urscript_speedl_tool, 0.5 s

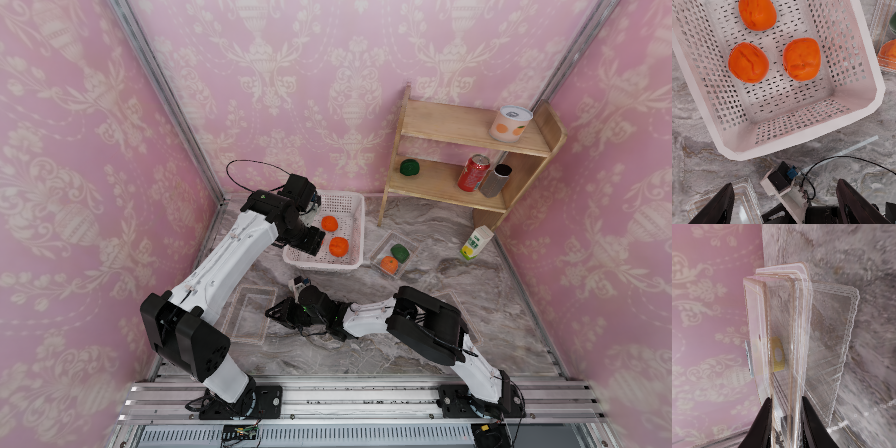R -191 738 258, -93 35 11, 35 94 -4, 21. L -84 568 397, 15 93 33, 91 0 -41, 74. Camera 798, 0 77 63, 100 0 0

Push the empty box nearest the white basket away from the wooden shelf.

speedl(in_tool([0.001, 0.000, 0.005, 0.00, 0.00, 0.00]), a=5) # right
rq_move(214) # right
speedl(in_tool([0.000, 0.000, 0.000, 0.00, 0.00, 0.00]), a=5) # left
rq_move(57) # left
